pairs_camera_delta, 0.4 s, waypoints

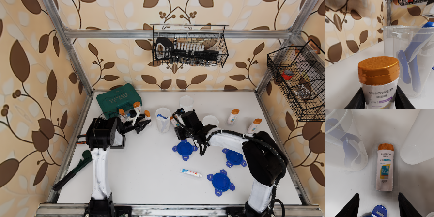R 99 108 958, -29 -1 96, 90 -35 27, 59. L -88 55 1012, 88 -39 27, 47 71 -52, 41. Camera 887, -1 -63 -78

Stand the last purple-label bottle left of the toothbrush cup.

R: position x=+4 y=+1 z=+18 rotation rx=+1.9 ry=+1.8 rz=+3.2 grip=+1 | L: position x=-4 y=+6 z=+8 rotation rx=-2.5 ry=-0.9 rz=-1.2 grip=-5
